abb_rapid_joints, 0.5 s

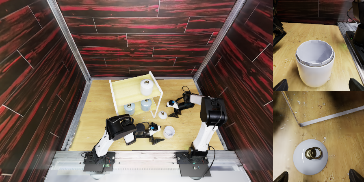R joints -5 113 66 -46 -49 -96, 332 -204 46, 2 76 -65, 100 -3 0, 86. L joints -63 122 30 82 23 3, 146 -113 64, 8 -98 -17, -100 -9 2, 85. Camera -114 59 876, 62 0 -78, 0 -100 0
T_ROB_R: MoveAbsJ [-5.1,113.0,65.5,-45.9,-49.3,-95.5], vmax, fine, tool0;
T_ROB_R: g_MoveTo 85.5;
T_ROB_L: MoveAbsJ [-62.6,121.6,30.1,82.2,22.5,3.1], vmax, fine, tool0;
T_ROB_L: g_MoveTo 85.1;

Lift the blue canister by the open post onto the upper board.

T_ROB_R: MoveAbsJ [-7.3,110.9,67.1,-54.8,-49.2,-101.9], vmax, fine, tool0;
T_ROB_R: g_MoveTo 86.5;
T_ROB_L: MoveAbsJ [-74.7,82.7,8.0,67.2,-27.6,-2.5], vmax, fine, tool0;
T_ROB_L: g_MoveTo 86.6;
